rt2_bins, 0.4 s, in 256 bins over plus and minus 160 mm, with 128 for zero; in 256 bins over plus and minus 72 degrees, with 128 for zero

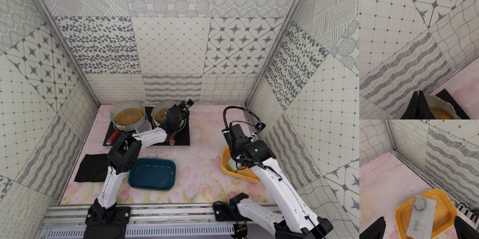R 226 -348 288, 57 -59 -57, -71 -70 1, 93. L 536 -63 232, 96 -27 -3, -24 -79 -56, 4. Camera -127 -21 890, 63 -2 -78, -2 -100 1

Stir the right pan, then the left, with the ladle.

0 128 128 128 128 128 128 0 128 127 128 128 129 128 255
